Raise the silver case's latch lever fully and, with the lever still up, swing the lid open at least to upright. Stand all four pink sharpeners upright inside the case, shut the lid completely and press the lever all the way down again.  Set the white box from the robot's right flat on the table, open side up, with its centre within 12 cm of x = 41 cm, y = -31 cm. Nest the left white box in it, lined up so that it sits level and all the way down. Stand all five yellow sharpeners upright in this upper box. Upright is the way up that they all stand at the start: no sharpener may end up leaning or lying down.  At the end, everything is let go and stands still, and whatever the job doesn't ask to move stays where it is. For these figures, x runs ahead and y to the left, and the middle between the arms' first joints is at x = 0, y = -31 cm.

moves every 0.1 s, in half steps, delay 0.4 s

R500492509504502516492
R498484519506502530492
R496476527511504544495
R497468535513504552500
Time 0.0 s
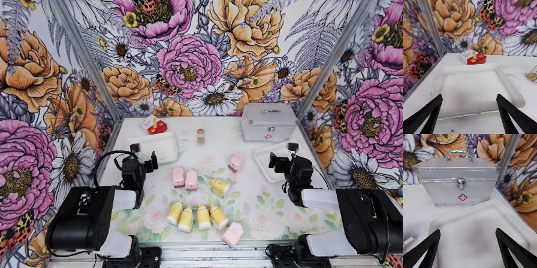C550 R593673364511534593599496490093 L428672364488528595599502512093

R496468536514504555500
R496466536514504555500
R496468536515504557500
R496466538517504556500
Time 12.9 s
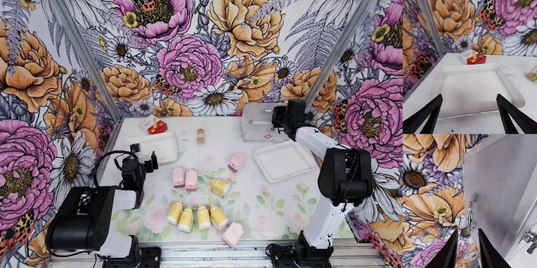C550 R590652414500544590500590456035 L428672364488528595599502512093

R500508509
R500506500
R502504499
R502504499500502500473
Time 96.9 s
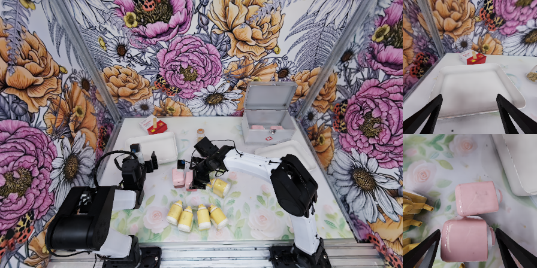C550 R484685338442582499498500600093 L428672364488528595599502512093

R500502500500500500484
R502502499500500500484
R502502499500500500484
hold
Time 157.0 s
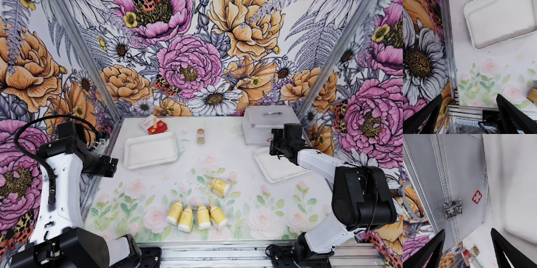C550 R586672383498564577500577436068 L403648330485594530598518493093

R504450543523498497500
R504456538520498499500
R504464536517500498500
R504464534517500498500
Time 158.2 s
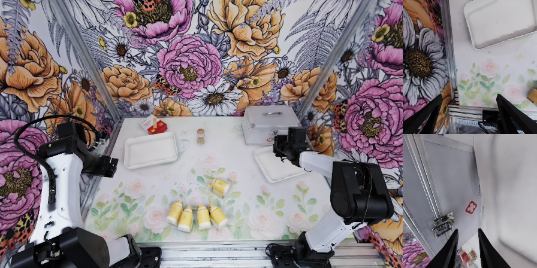C550 R591677385498563578499578437034 L403648330485594530598518493093

R504456522514500497500
R506456521514500497500
R504464518513500498500
R504472512508500498500
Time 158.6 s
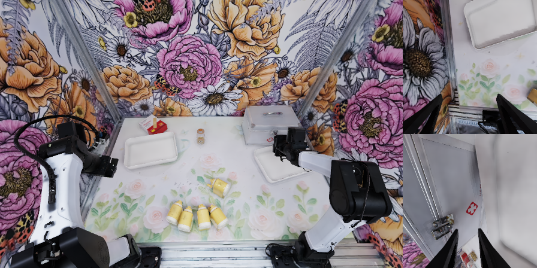C550 R591678386498562578500578438034 L403648330485594530598518493093

R501480506506500499500
R500486504
R500490500
R502492499
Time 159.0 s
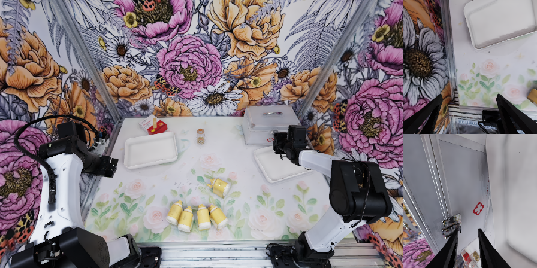C550 R591675388498559581500581441034 L403648330485594530598518493093

R501494497
R501494497
R499494498
R499494498
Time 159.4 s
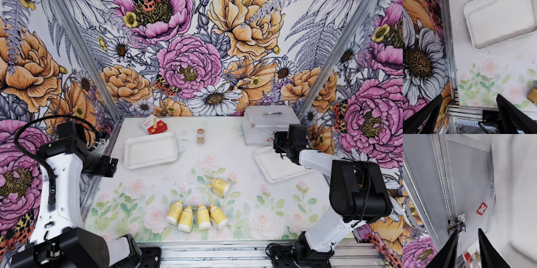C550 R591673389498558582501582442034 L403648330485594530598518493093

R501498497
hold
R501504497
R501506497
R499506498
R499504498
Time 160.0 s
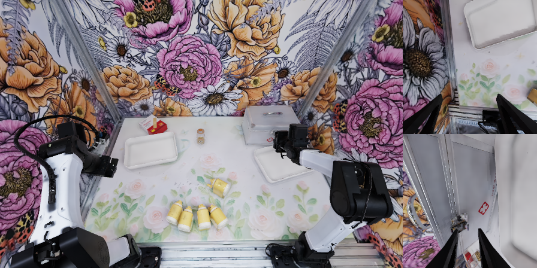C550 R591672389498557582501582443034 L403648330485594530598518493093

R499504498
R501504497
R502504499
R501516502
R502528504498498501500
R502538508
R502548508497496499500
R502550508496494500500
R499542507496494500500
R500530504
R500524504
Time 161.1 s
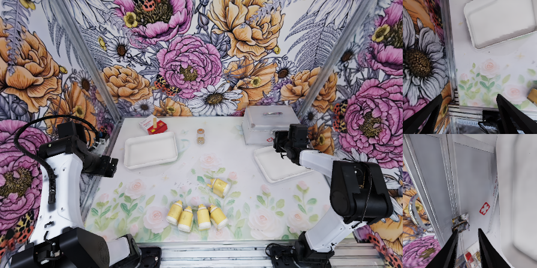C550 R591672389498556583501583444034 L403648330485594530598518493093

R500524504
R500524504
R500524504
R500524509
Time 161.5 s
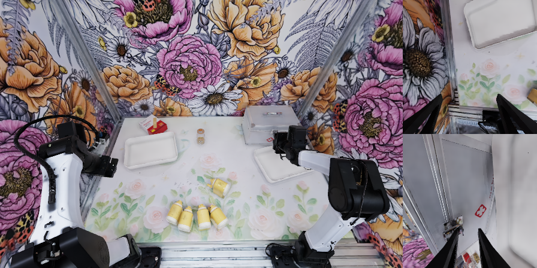C550 R591675389497557582502582443034 L403648330485594530598518493093

R498520514
R500514513
R499508516
R499496521
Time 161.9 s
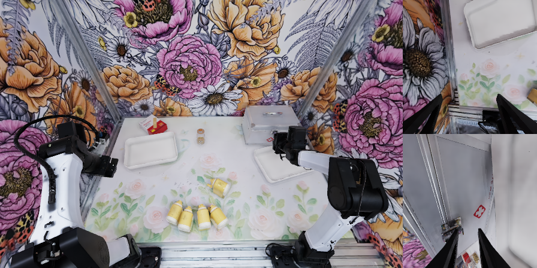C550 R591677390497557582502582443034 L403648330485594530598518493093

R500488522
R499486521
R499482516
R498480514
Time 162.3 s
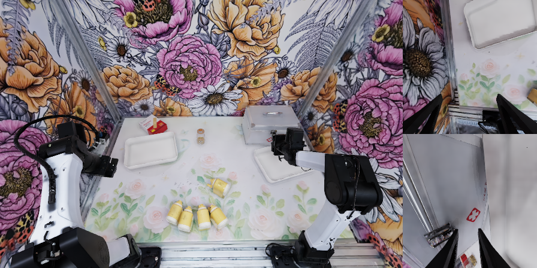C550 R591681391496558581502581442034 L403648330485594530598518493093

R500480513
R500480513
R500480513
R500480513
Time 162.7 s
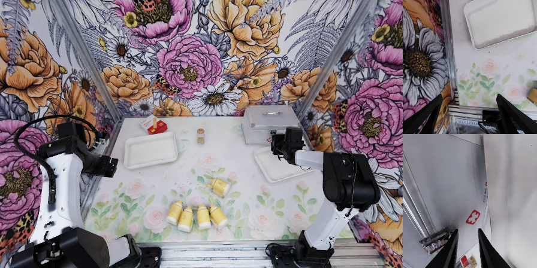C550 R591682392496559581502581441034 L403648330485594530598518493093

R499480512506500499500
R499480512507500501500
R499480512507500501500
R499480512507500501500
R499480512509500500500
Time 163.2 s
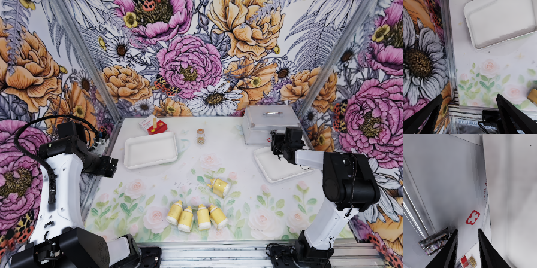C550 R591682392496560580502580440034 L403648330485594530598518493093

R499480512509500500500
R501480511509500500500
R500486513509502500473
R499490516512502501473
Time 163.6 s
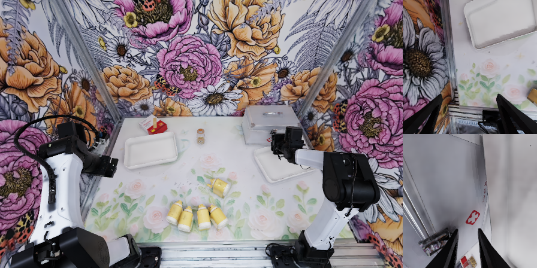C550 R591682392496560580502580440034 L403648330485594530598518493093

R499504512509504500487
R502522504504504500500
R502526504504506500500
R503528501504506500500
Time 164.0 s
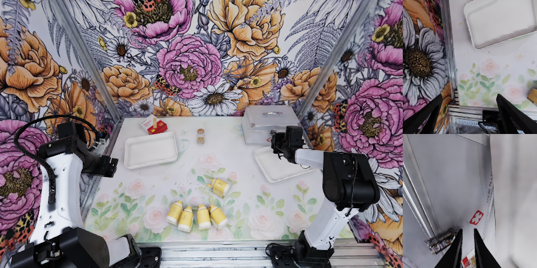C550 R591680394496557582502582443012 L403648330485594530598518493093

R499534494498506501500
R496542487491504500500
R495524498493504499500
R496508513497504499500
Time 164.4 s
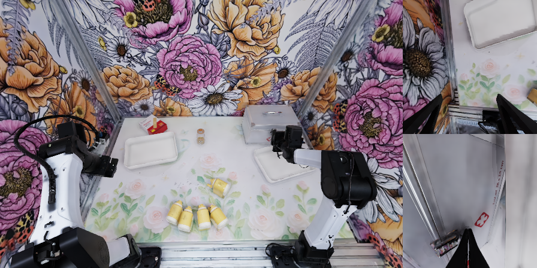C550 R592680396496553585501585447003 L403648330485594530598518493093

R494508519
R494508519
R496510513
R496510511
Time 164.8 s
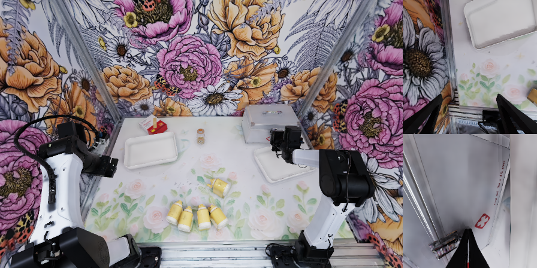C550 R592680398497551586501586449003 L403648330485594530598518493093

R496510504
R497510499
R497512495
R498514492496502500500
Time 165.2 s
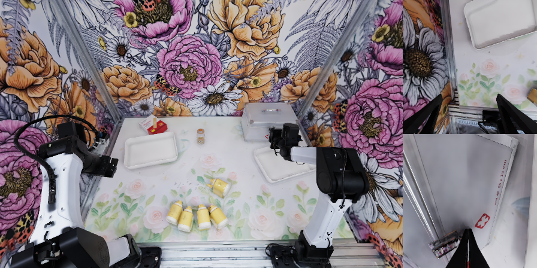C550 R591680402497551586501586449003 L403648330485594530598518493093

R499518489494502501500
R498524487493502499500
R498522487493502499500
R498524487493502499500
R498522487493502499500
R498524487493502499500
R498522487493502499500
R498524487493502499500
R498522487493502499500
R498522487494502501500
R498522487494502501500
R499522489494500501500
